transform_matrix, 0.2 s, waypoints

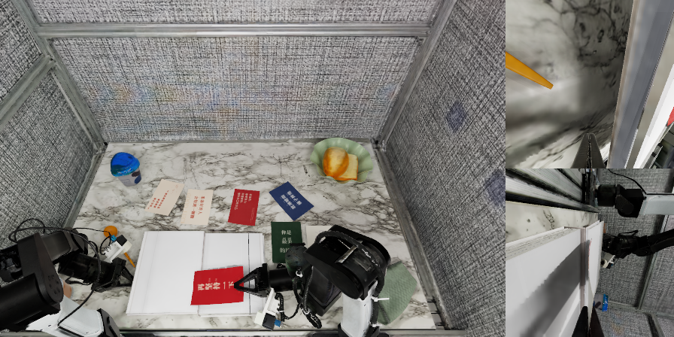R 142 -13 71, -5 98 -20, -3 20 98, 1. L 165 295 27, -1 -62 -79, 3 -78 62, 0. Camera -124 -53 888, 64 0 -77, 0 -100 0
right matrix: -0.998 -0.027 -0.054 0.142 -0.058 0.204 0.977 -0.013 -0.016 0.979 -0.205 0.071; gripper: 0.001
left matrix: 0.999 0.032 -0.010 0.165 0.019 -0.785 -0.619 0.295 -0.027 0.619 -0.785 0.027; gripper: 0.000

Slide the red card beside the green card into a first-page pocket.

right matrix: -0.999 -0.002 -0.050 0.143 -0.049 0.219 0.974 -0.007 0.009 0.976 -0.219 0.067; gripper: 0.000
left matrix: 1.000 0.020 0.003 0.166 0.017 -0.769 -0.639 0.289 -0.011 0.639 -0.769 0.031
